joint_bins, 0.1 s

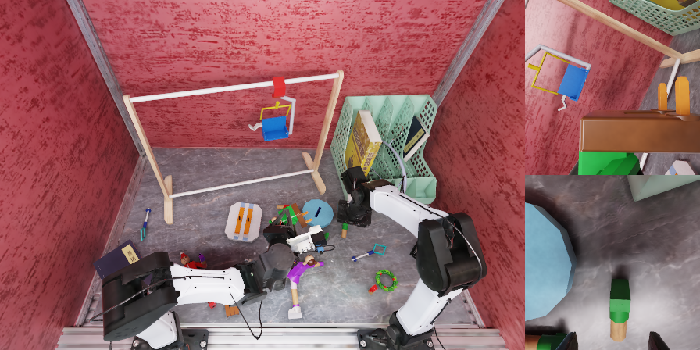R joints 14 102 69 -46 4 26, 355 -232 71, 22 -4 -98, -22 -98 -1, 47. L joints -67 88 40 43 -54 61, 272 -7 233, 97 -25 -5, -14 -39 -91, 24. Camera -119 73 890, 63 -1 -77, 0 -100 2

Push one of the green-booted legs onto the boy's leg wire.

128 128 128 128 128 128 134 119 141 134 135 120 142 0
